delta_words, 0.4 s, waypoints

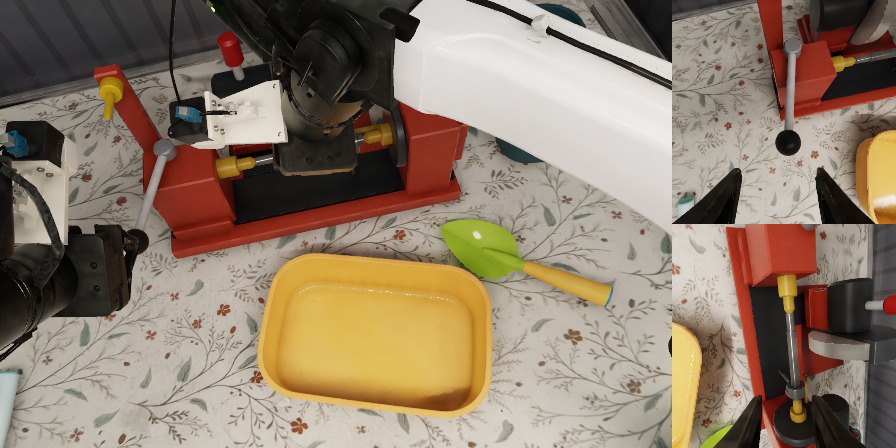R -71 421 326, -29 88 37, -8 -41 91, 39. L -254 425 212, -1 76 64, 100 2 -1, 57. Camera 625, -7 88 47, 100 8 0

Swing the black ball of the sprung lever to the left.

R left 13 down 24 away 17 tipaway 4 ccw 3 tipright 2 open 1 L right 5 up 3 near 2 tipnear 1 tipright 1 close 1
